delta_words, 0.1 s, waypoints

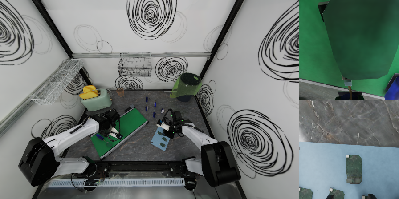R 112 738 287, -49 86 14, 41 8 91, 36. L -305 709 292, -25 94 23, -49 8 -87, 19. Camera 801, 0 77 64, 100 0 0

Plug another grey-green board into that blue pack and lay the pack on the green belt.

R down 9 away 3 tipaway 4 ccw 2 tipright 1 open 1 L left 12 down 1 near 14 tipnear 3 tipleft 3 close 19
